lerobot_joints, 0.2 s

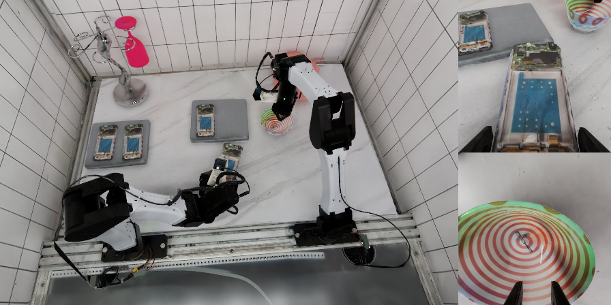R joints 10 130 114 -74 1 -52, 429 -224 72, -2 -1 -100, 89 -46 -1, 23. L joints -76 90 31 12 -46 -36, 199 11 73, 81 -30 -50, -35 -94 0, 73. Camera -161 7 901, 47 -2 -88, -8 -100 -1
{"right_j1.pos": 10.3, "right_j2.pos": 129.8, "right_j3.pos": 113.5, "right_j4.pos": -74.3, "right_j5.pos": 0.8, "right_j6.pos": -52.3, "right_grip.pos": 25, "left_j1.pos": -75.8, "left_j2.pos": 89.8, "left_j3.pos": 31.3, "left_j4.pos": 12.5, "left_j5.pos": -46.5, "left_j6.pos": -36.3, "left_grip.pos": 79}

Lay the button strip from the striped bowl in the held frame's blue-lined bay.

{"right_j1.pos": 11.5, "right_j2.pos": 128.8, "right_j3.pos": 111.0, "right_j4.pos": -72.2, "right_j5.pos": 0.7, "right_j6.pos": -66.1, "right_grip.pos": 24, "left_j1.pos": -75.8, "left_j2.pos": 89.8, "left_j3.pos": 31.3, "left_j4.pos": 12.5, "left_j5.pos": -46.5, "left_j6.pos": -36.3, "left_grip.pos": 34}
